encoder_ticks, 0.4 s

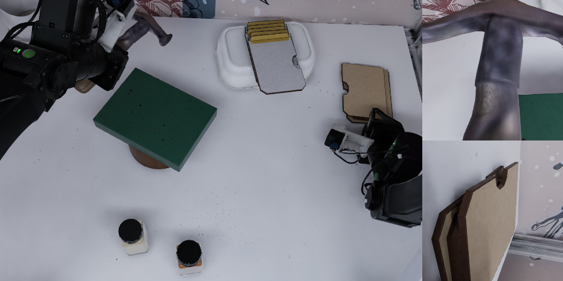R joints -14 116 34 64 -7 -92, 449 -386 48, 95 -7 -32, 31 -4 95, 45. L joints -17 98 93 -39 -1 16, 455 160 247, 68 -19 -71, -47 -85 -22, 31. Camera -12 4 833, 45 -3 -89, 1 -100 4
1894,3366,2438,2772,1965,997,45,1851,3164,3104,1601,2034,2235,31

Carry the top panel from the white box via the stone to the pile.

1952,3197,2326,2735,2002,1006,45,1851,3164,3104,1601,2034,2235,1
